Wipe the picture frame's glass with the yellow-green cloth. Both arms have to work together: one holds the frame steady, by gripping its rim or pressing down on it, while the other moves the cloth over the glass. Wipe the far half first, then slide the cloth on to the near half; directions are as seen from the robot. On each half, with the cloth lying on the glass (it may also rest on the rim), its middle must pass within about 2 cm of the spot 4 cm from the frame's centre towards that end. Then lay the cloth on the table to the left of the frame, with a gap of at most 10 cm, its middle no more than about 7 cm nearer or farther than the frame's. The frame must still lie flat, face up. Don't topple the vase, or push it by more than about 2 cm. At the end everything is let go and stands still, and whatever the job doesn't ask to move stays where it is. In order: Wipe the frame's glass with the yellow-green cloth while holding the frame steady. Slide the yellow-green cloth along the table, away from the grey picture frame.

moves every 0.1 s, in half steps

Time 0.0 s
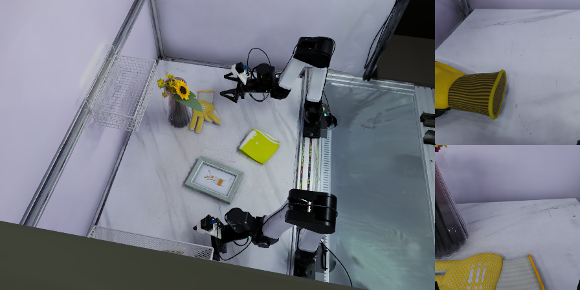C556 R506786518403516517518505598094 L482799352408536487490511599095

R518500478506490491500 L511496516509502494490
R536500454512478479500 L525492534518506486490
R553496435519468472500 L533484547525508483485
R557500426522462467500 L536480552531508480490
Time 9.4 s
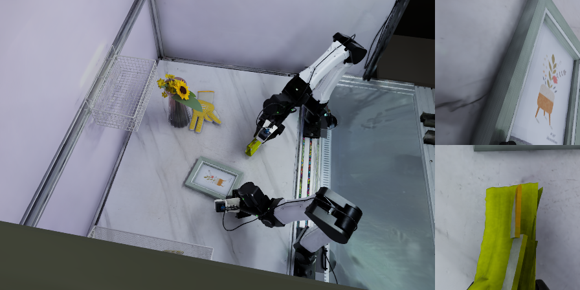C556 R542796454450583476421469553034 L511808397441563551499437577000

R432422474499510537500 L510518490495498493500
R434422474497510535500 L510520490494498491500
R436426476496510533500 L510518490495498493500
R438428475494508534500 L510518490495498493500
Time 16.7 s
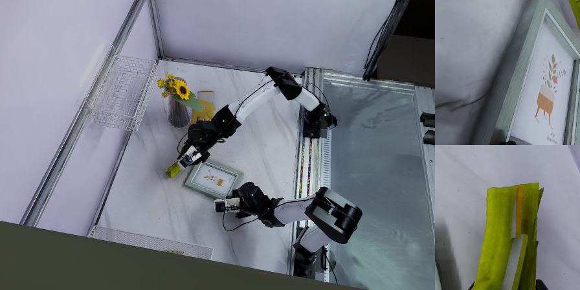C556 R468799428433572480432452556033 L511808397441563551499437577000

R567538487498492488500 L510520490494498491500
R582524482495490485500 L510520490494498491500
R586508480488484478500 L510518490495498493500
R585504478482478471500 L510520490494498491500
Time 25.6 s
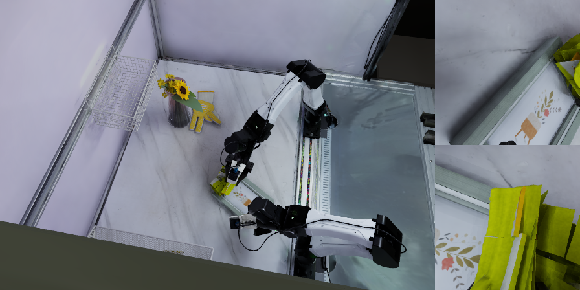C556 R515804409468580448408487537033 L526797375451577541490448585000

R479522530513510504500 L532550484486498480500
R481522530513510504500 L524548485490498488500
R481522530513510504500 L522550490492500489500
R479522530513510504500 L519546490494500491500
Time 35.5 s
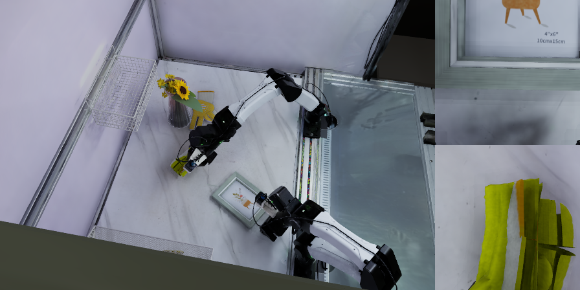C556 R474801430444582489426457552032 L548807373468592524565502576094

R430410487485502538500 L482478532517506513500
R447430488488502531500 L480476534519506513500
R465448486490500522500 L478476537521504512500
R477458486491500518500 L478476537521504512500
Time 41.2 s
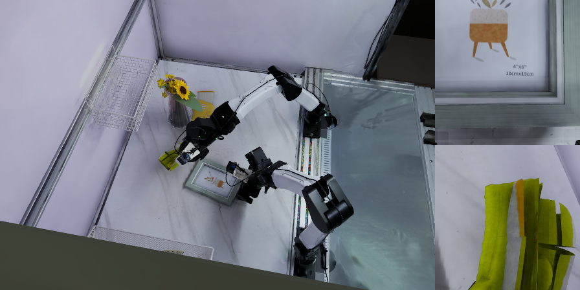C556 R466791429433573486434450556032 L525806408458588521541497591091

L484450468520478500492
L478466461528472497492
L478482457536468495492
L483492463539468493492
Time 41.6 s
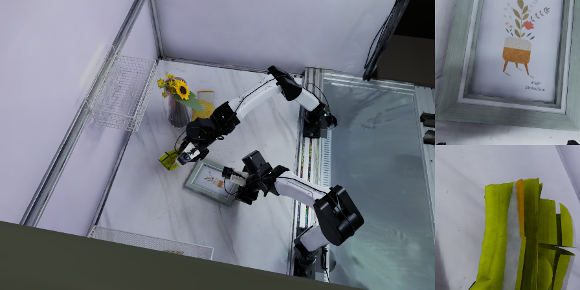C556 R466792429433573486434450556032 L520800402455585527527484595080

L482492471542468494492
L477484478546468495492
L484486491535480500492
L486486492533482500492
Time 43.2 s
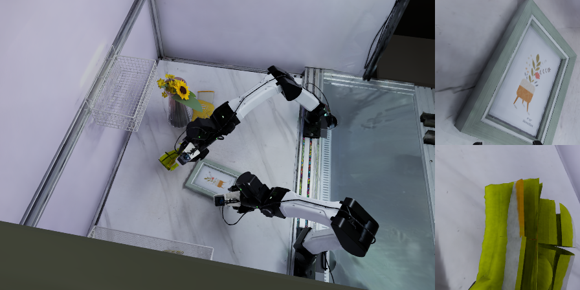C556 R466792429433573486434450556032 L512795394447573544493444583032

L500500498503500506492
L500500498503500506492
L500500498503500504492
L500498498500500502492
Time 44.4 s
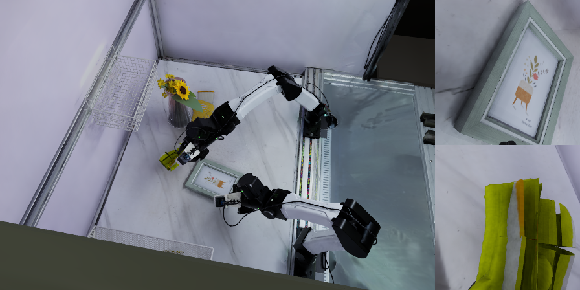C556 R466792429433573486434450556032 L513795394446571546494442582000

hold
R519504492497496496500 L492520500
R538508485494492491500 L486542501
R555508479492490489500 L486556501
R559486470488488490500 L488556502
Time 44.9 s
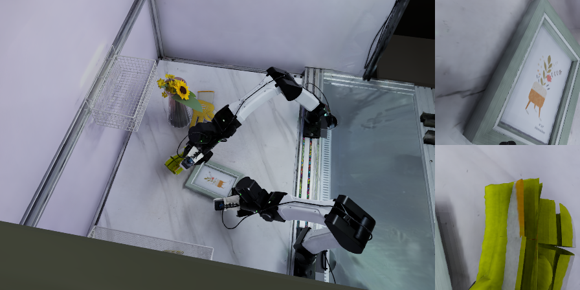C556 R472800429439578485429455554032 L512802394447572545492443582000

R558464464482486493500 L489534504
R552452464480486494500 L487518505
R551462470478484490500 L489510504
R550476472477482484500 L494512503
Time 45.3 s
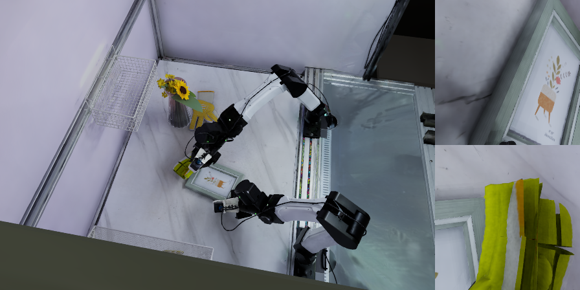C556 R480799425445580476423463551032 L511805394445570546493442581000

R552490474478480480500 L498514500
R552494476477478476500 L500518498
R554494475479478475500 L500518498
R550490482479478477500 L500518498
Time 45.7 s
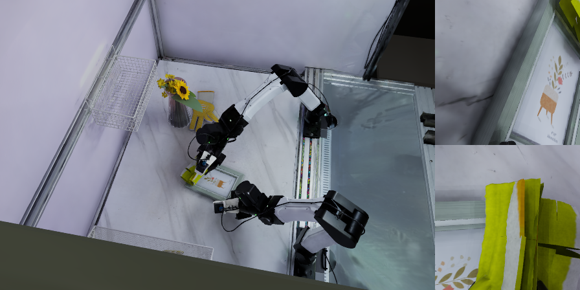C556 R486803421457583464415476547032 L511806394445570546493441581000

R544490487484482481500 L500516498
R533486492490486488500 L502518498
R526482495492490491500 L501520496
R520480500495492495500 L505524495
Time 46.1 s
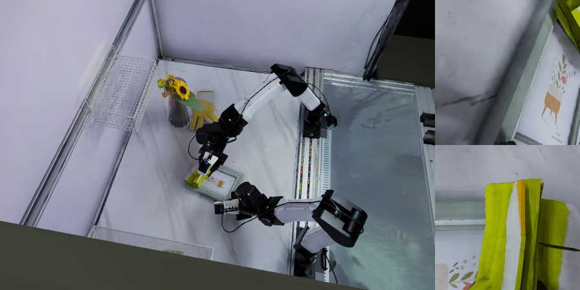C556 R489803419463583458412483544032 L511807394445569546493441581000

R517480503497494494500 L507524493
R515480503497496496500 L507522493
R515480503 L508526490495502495500
R511480504 L512532488493502493500
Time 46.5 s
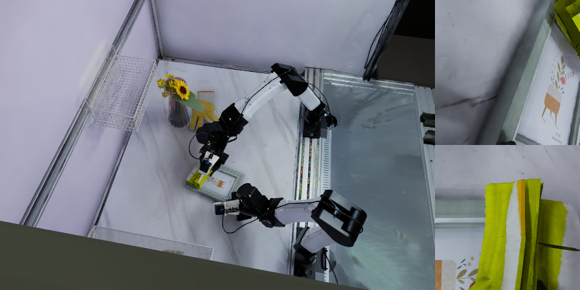C556 R491803420465583456411485542032 L511808394443567547495440580000

R507484503 L514534487493502493500
R502490502 L514534487493502493500
R498496500 L516532487492502491500
L516534487490502490500
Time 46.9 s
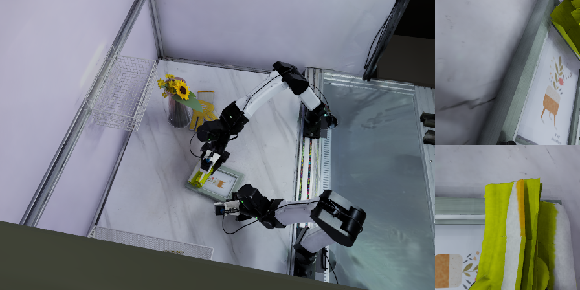C556 R492801420466583456410486542032 L511808394442566548496439579000

L516534487490500488500
L516534487490500488500
L516532487490500488500
L518532486490500488500
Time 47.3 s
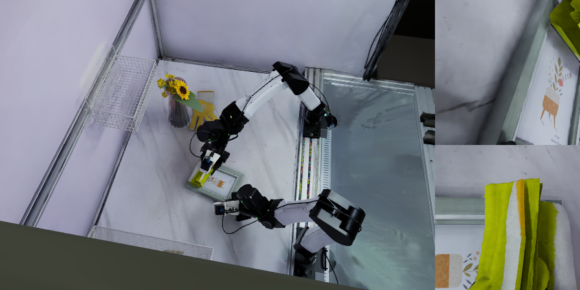C556 R492801420466583456410486542032 L510808394442565548497439579000

L518530488491500487500
L518528488491500487500
L518528488491500487500
L518528488491500487500
L518528488491500487500
L520528488491500487500
L520528488491500487500
L520528488491500487500
L518528488491500487500
L518528488492500489500
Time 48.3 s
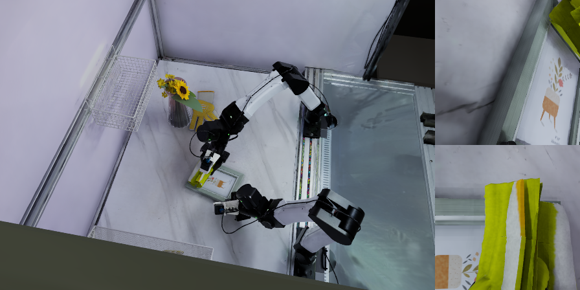C556 R491801420466583456410486542032 L510808394442566548497439579000

L520526488492500489500
L520526486492500489500
L520526486492500489500
R502510500 L520526486492500489500
R504520499 L520526488492500489500
R513530495 L520526488492500489500
R523540494 L520526486492500489500
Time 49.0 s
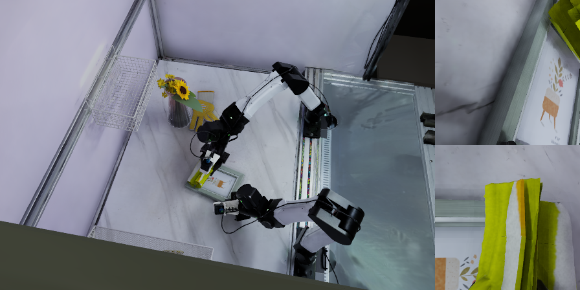C556 R491803420465582455411485542032 L510808394442566548497439579000

R529540492 L520526486492500489500
R533536492 L520526488492500489500
R544532487 L520526488492500489500
R554530484503502493500 L520526486492500489500
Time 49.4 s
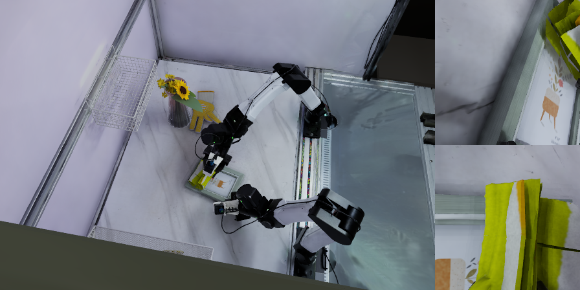C556 R494805419462581455411482542032 L510808394442566548497439579000

R565528479502502491500 L520526486492500489500
R569528479504502489500 L520526486492500489500
R565522479502502491500 L520526488492500489500
R560522484502504491500 L520526488492500489500
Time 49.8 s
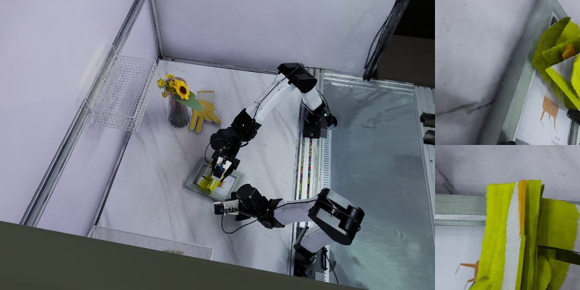C556 R502806414463581454410482541032 L510808394442566548497439579000

R553522488502504491500 L520526486494500489500
R540522494504504491500 L520526488494500489500
R536522495504504491500 L520526488492500489500
R534520498504504491500 L520526486492500489500
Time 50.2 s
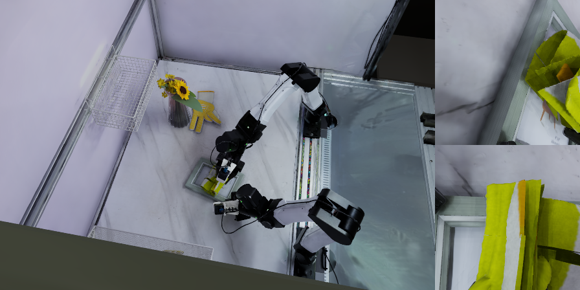C556 R505806413463581454411482541032 L510808394442566548497439579000

R538520497504502491500 L520526486492500489500
R540520496504502491500 L520526486492500489500
R540520496502502491500 L520526488492500489500
R538520497502502491500 L520526488494500489500
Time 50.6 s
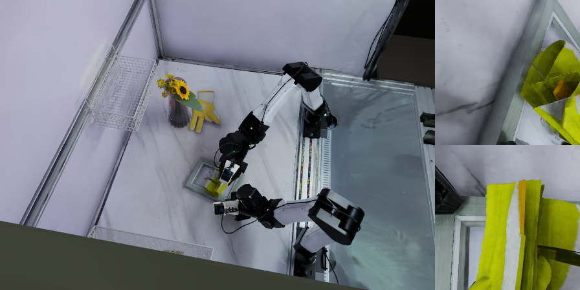C556 R508806411463581454411482541032 L510808394442566548497439579000

R533520500502504491500 L520526486492500489500
R527520501504504491500 L520526486492500489500
R523520504504502491500 L520526486492500489500
R521520504505502493500 L520526488492500489500
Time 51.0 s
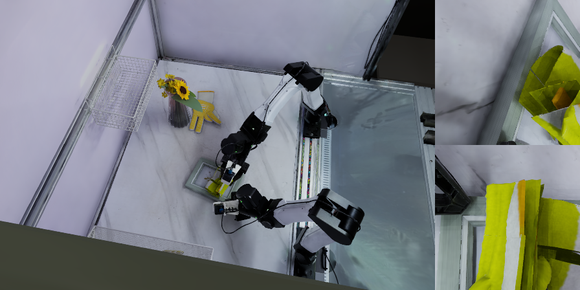C556 R509806411463581454411483542032 L510808394442566548497439579000

R521520504505502493500 L520526486494500489500
R521520504505502493500 L520526486492500489500
R519520504504500491500 L520526488492500489500
R515520505502500491500 L520526488492500489500
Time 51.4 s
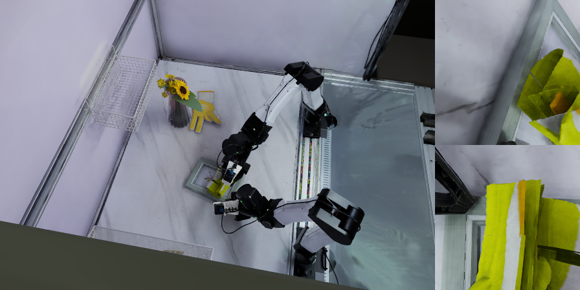C556 R510806411463581455411483542032 L510808394442566549497439579000

R513518506503500493500 L520526486492500489500
R513518506503500493500 L520526486492500489500
R513516506503500493500 L520526488492500489500
R511516506505500493500 L520526486494500489500
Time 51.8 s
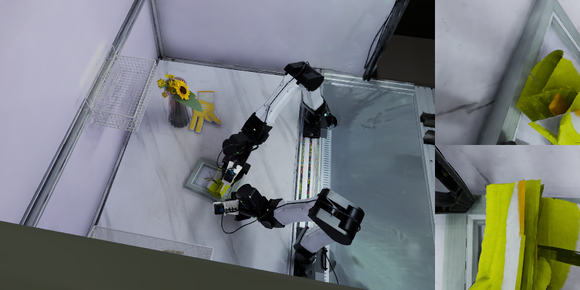C556 R510806411463581455411483543032 L510808394442566549497439579000

R511516506505500493500 L520526486494500489500
R509514504503500493500 L520526486492500489500
R509512504503500495500 L520526488492500489500
R509512504 L520526488492500489500
R507512505 L518526486492500489500
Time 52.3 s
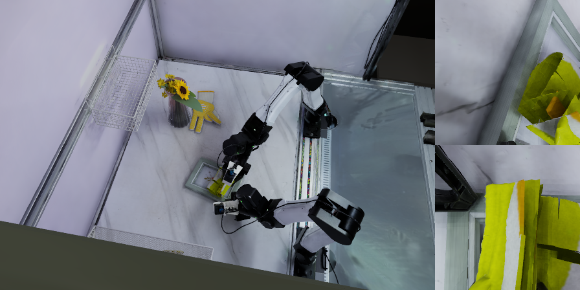C556 R511807411463581455411484543032 L510808394442566549497439579000

R505510503 L520526486492500489500
R505510503 L520526488492500489500
R505508503 L520526486492500489500
R503508504 L520526486492500489500
R502508502 L520526488492500489500
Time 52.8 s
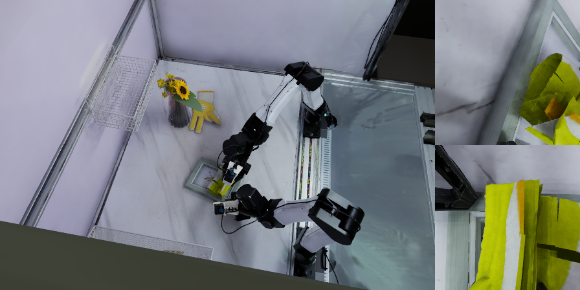C556 R511807411463582455411484543032 L510808394442566549497439579000

R502508502 L520526486492500489500
R502508502 L518526488494500489500
R502508502 L518526488492500489500
R502508502 L520526488492500489500
R502508502 L520526486492500489500
R502506502 L520526486492500489500
R502506502 L520526488492500489500
R502506502 L520526486492500489500
R502506502 L518526488494500489500
R502506502 L520526488492500489500
R502506502 L520526488492500489500
R502506502 L520526488492500489500
R502506502 L518526486492500489500
R502506502 L520526486494500489500
R502504502 L520526488492500489500
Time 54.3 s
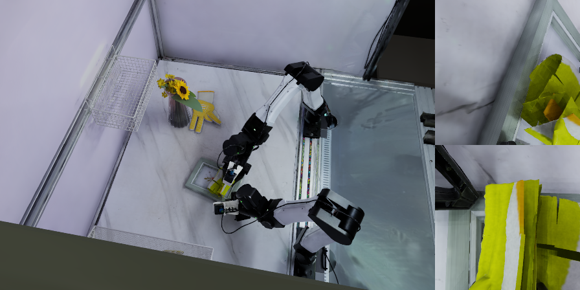C556 R511807411464582455411484543032 L510808394442566549497439579000

R500504502 L520526488492500489500
R500504502 L520526486492500489500
R500504502 L518526486492500489500
R500504502 L520526486492500489500
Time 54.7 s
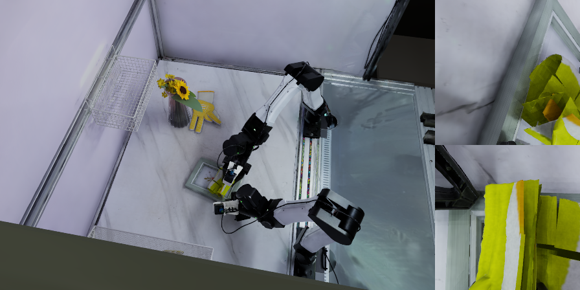C556 R511807411464582455411484543032 L510808394442566549498439579000

R500504502 L520526488494500489500
R500504502 L520526488494500489500
R500504502 L518526488494500489500
L518526488494500489500
R500504502 L520526488494500489500
L520526488494500489500
L520526488494500489500
L520526488494500489500
L518526488494500489500
L520526488494500489500
R486478511500500502500 L520526488494500489500
R471454520501498504500 L518526488494500489500
R471452520 L520526486494500489500
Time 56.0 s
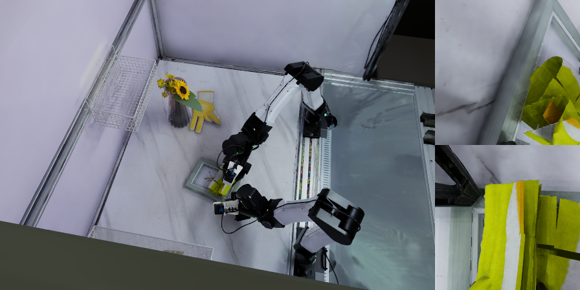C556 R512807412466583456410485541032 L510808394442566549498439579000

R458430524500500508500 L520526488494500489500
R440408526497500517500 L520526488492500489500
R437406520496502519500 L518526488492500489500
R422388519493502528500 L520526488492500489500
